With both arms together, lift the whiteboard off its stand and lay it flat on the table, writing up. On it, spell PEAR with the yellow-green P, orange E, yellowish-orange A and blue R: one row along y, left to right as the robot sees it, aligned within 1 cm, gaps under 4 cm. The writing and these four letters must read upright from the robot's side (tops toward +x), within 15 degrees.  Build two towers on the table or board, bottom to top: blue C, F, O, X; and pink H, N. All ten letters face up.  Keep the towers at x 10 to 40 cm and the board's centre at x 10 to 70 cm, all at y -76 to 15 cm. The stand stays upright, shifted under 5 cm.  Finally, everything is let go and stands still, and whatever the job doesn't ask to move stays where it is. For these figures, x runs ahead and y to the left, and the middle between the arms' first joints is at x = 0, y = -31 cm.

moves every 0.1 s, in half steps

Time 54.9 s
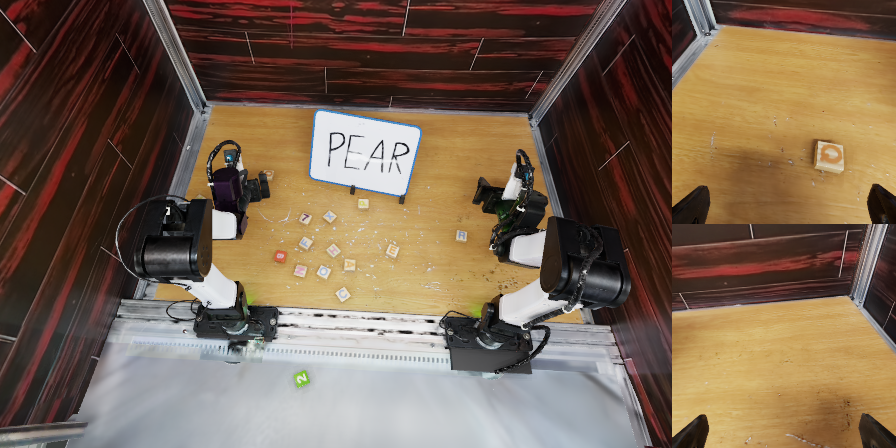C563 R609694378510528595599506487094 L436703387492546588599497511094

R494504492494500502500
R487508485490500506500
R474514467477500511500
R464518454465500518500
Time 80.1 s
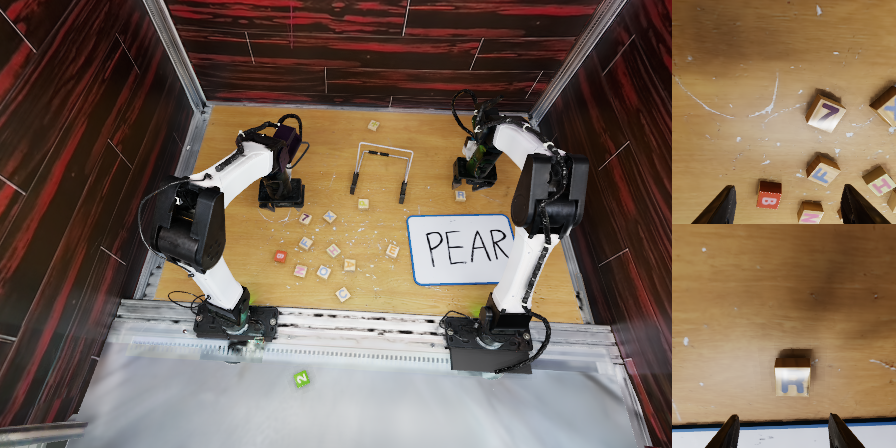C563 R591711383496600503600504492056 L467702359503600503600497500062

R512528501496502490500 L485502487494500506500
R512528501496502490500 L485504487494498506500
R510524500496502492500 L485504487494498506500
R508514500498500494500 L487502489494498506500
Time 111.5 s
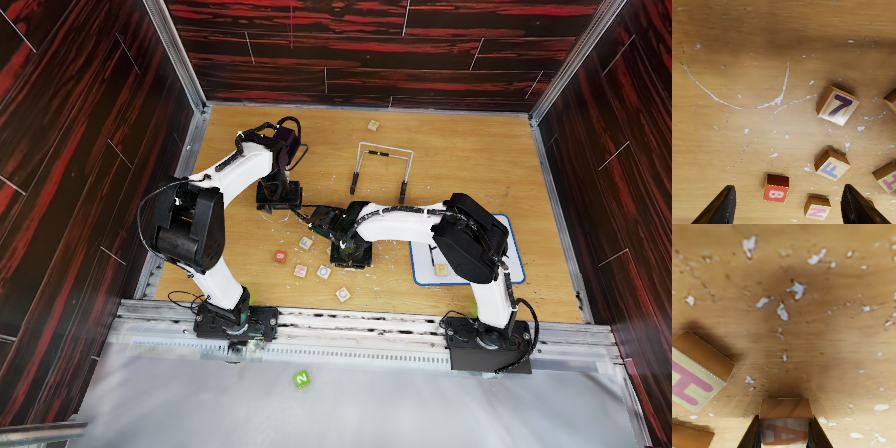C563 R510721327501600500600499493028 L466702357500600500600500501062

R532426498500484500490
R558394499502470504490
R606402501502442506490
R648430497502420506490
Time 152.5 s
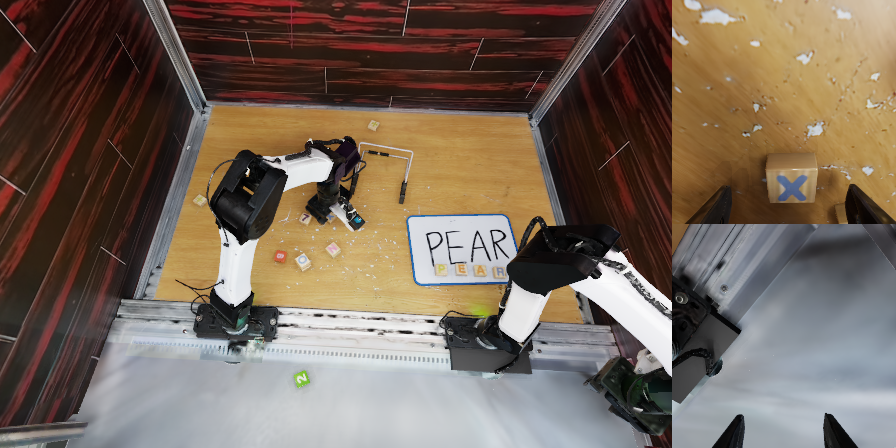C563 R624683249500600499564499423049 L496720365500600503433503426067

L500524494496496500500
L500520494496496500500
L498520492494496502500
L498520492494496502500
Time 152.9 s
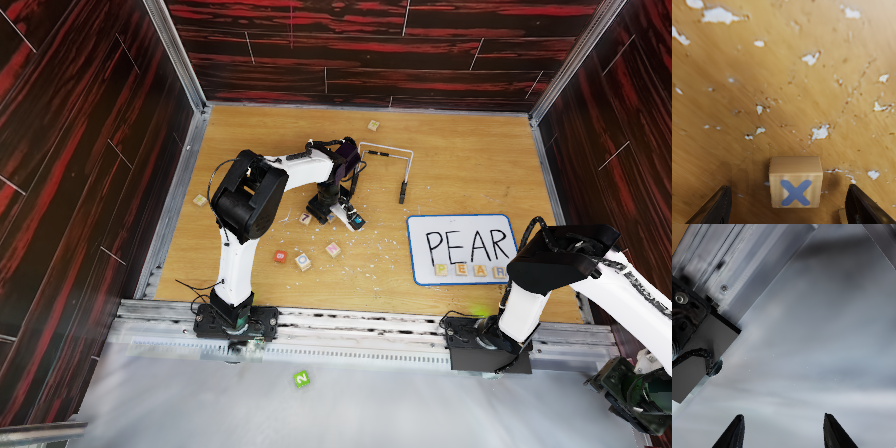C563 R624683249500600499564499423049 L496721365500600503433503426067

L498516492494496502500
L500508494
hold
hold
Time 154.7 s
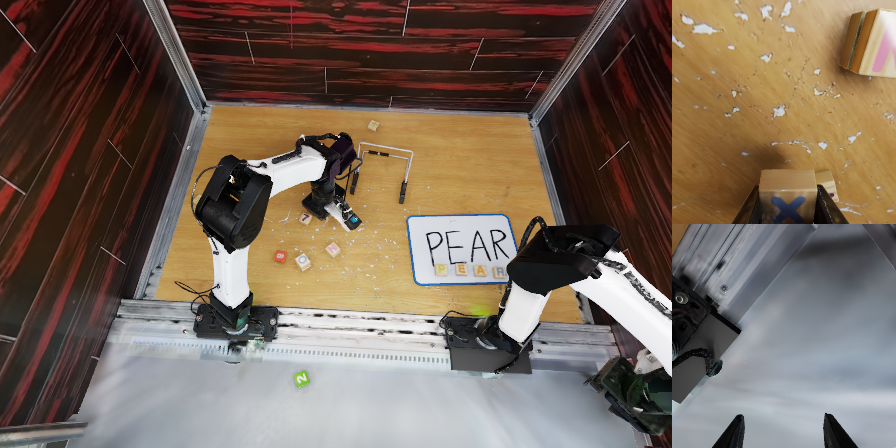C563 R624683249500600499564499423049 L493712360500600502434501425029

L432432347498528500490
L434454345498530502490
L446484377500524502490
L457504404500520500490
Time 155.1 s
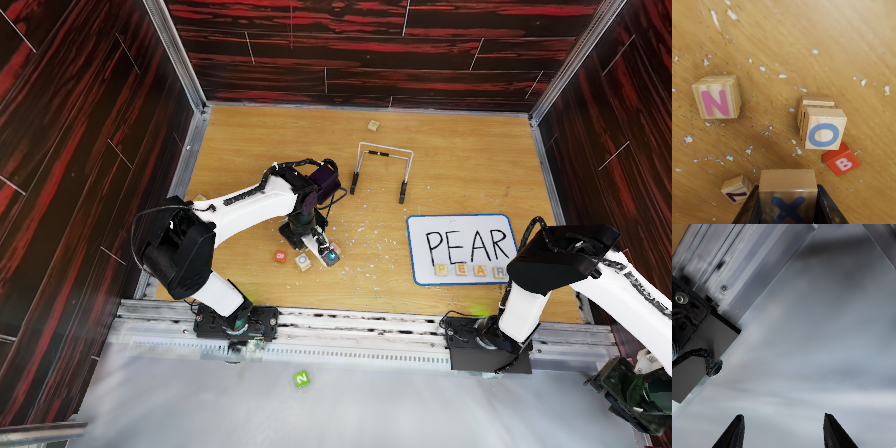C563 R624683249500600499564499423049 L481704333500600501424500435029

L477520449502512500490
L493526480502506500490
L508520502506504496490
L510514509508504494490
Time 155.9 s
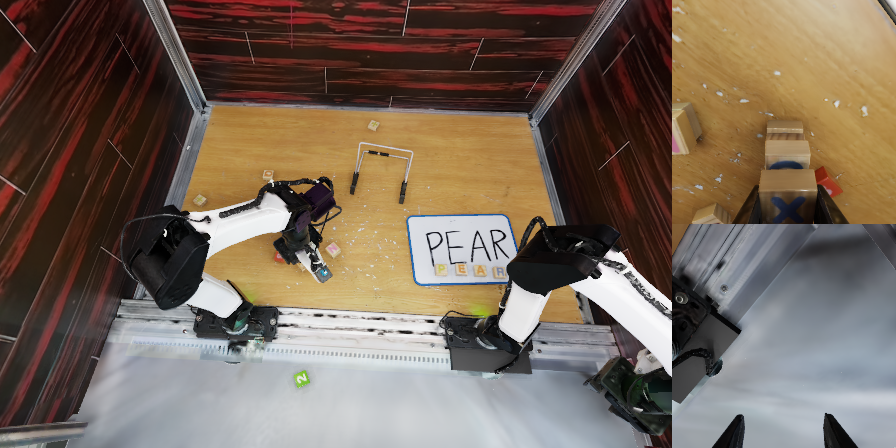C563 R624683249500600499564499423049 L478710328499600500422499438029

L506506504
L504504504
L504500504
L504498504
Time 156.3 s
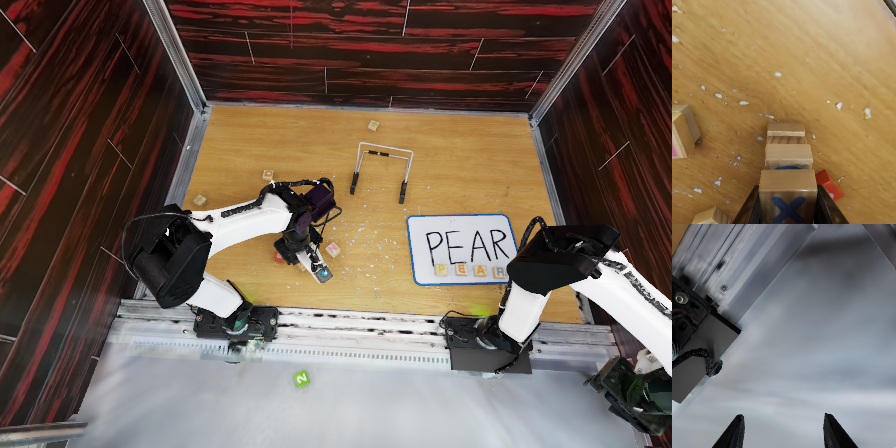C563 R624683249500600499564499423049 L478711328500600500422500438029

L504498504
L504498504
L504498504
hold
hold
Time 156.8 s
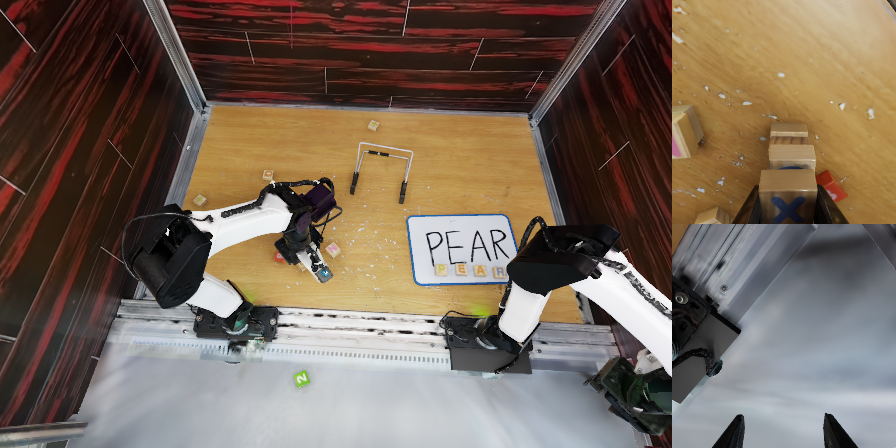C563 R624683249500600499564499423049 L479711328500600500422500438029

hold
hold
L500498502502502500522
L500498502502502500522
L500498502502502500519
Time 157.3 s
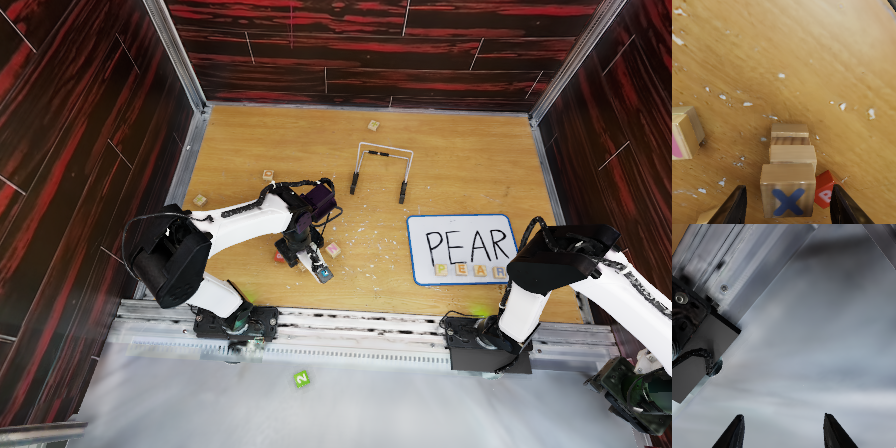C563 R624683249500600499564499423049 L479711328500600501421500438049

hold
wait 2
L500478500
L500458500
L483426513500474500500
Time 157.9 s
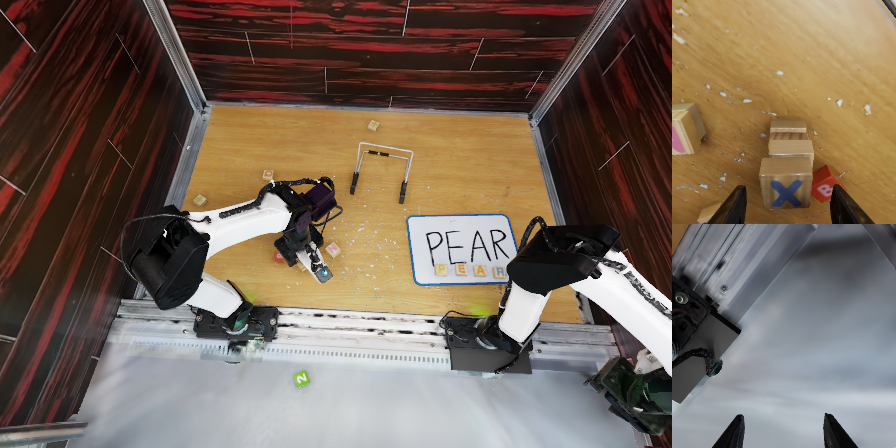C563 R624683249500600499564499423049 L479708328500600501421501439049

L465404524500448498500
L440422535498416500500
L420452536494394502500
L417482530490392502500
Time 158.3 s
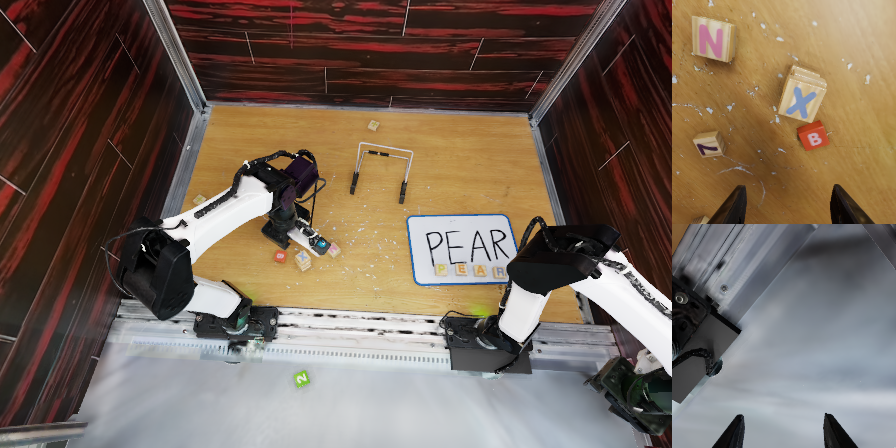C563 R624683249500600499564499423049 L471697335501600504449504414049

L427494530492396502500
L439492531496408500500
L448492535498416498500
L454494534498434498500
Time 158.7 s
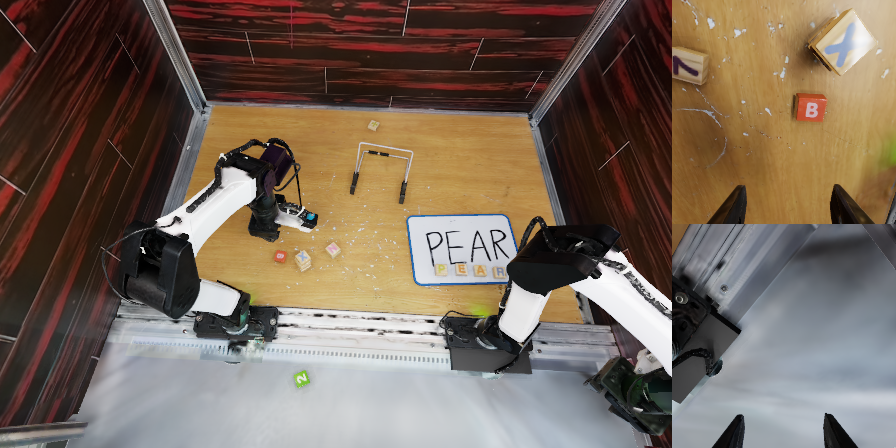C563 R624683249500600499564499423049 L460697340499600502492502400049

L460496532498448498500
L471496525498468498500
L479496521500480498500
L489496515500488498500
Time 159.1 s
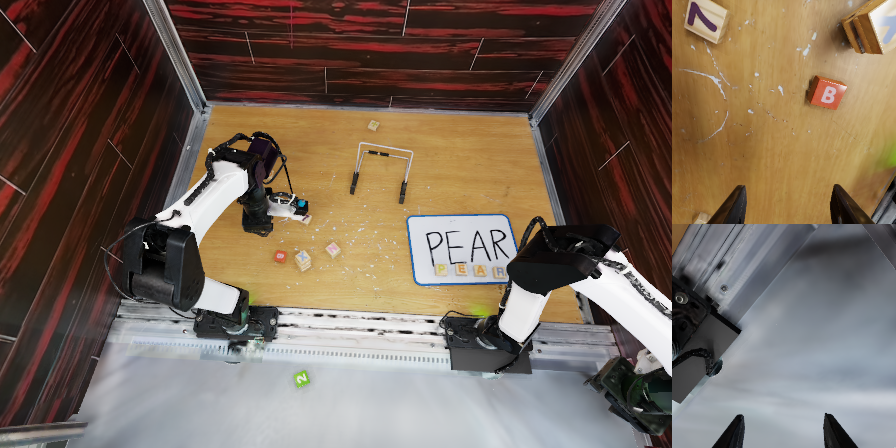C563 R624683249500600499564499423049 L455697343499600501507501400049

L495496510500492498500
L499496510
L499496510
L500494510
L499494510
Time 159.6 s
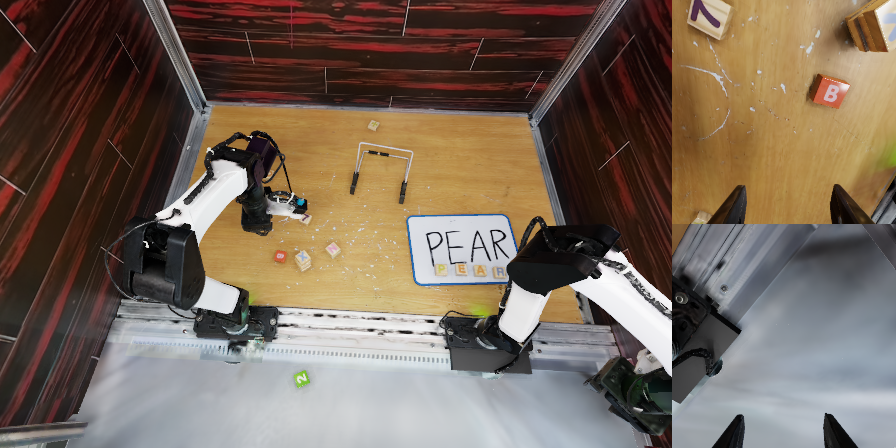C563 R624683249500600499564499423049 L455697344499600501508502400049

L500496506
hold
hold
hold
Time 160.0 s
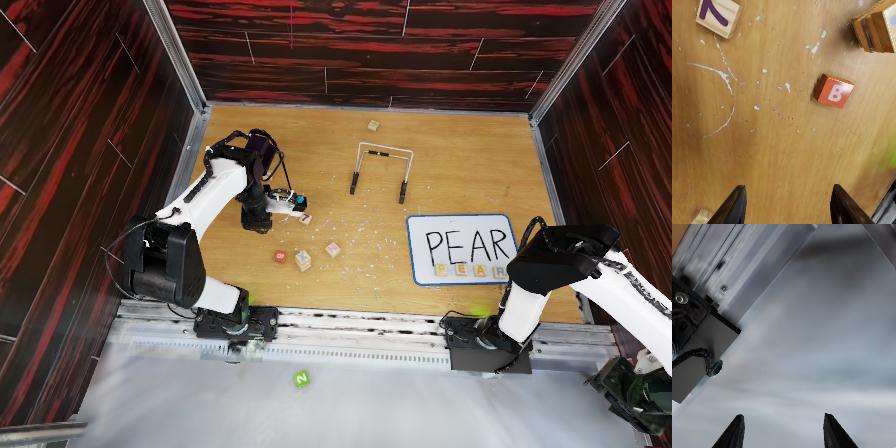C563 R624683249500600499564499423049 L455696345499600502510502400049

hold
hold
hold
hold
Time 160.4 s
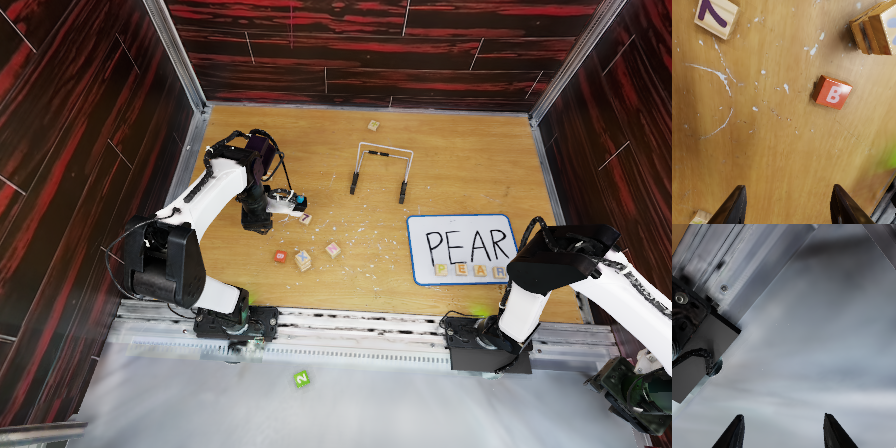C563 R624683249500600499564499423049 L455696345500600501510501401049

hold
hold
hold
hold
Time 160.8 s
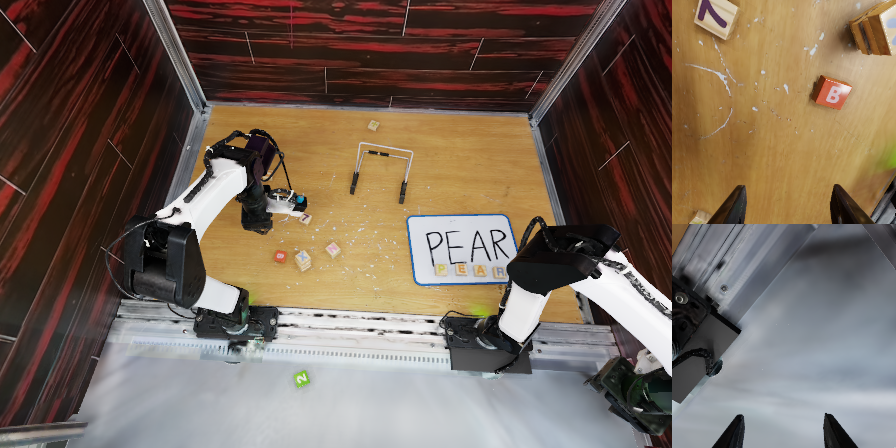C563 R624683249500600499564499423049 L455696345500600501510501401049

hold
hold
hold
hold
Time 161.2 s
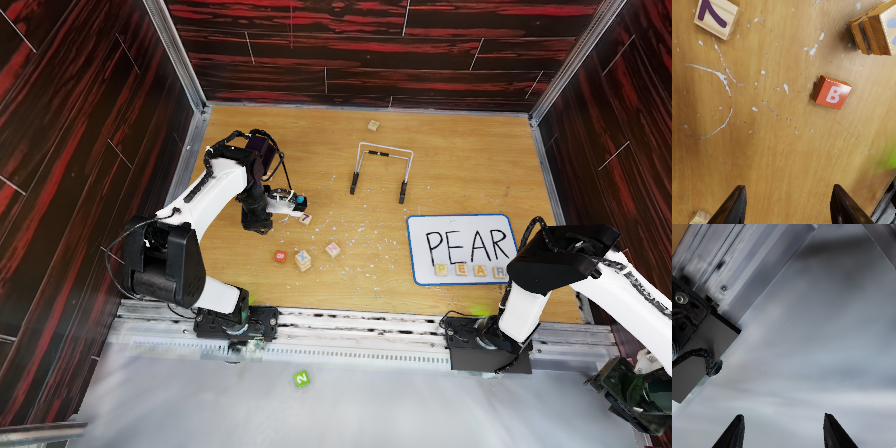C563 R624683249500600499564499423049 L455696345500600501510501401049

done
